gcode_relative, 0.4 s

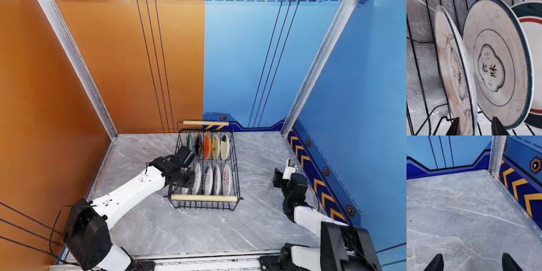R 353 -382 136, 91 -24 -34, -26 -97 1, 53. L 298 77 166, 35 -22 -91, -24 -96 14, 30. Camera -99 34 852, 70 -4 -71, -4 -100 1

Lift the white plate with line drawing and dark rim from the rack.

T1 G91 G1 X-15.0 Y-26.3 Z38.7 A1.2 B0.3 C0.3 S30.5
T2 G91 G1 X3.2 Y-1.4 Z-8.2 A-0.3 B0.0 C0.2 S29.0
